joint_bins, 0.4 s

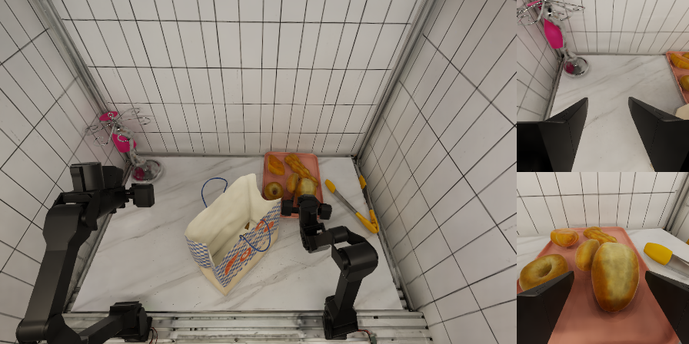R joints 13 104 33 51 18 8, 438 -258 78, 94 -10 -33, -11 -99 -2, 86. L joints 3 64 78 -54 3 1, 312 310 320, 77 -1 -64, 0 -100 2, 48. Camera -123 -58 915, 65 -1 -76, -1 -100 1

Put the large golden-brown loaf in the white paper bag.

122 131 135 125 118 122 254 128 128 128 128 128 128 147
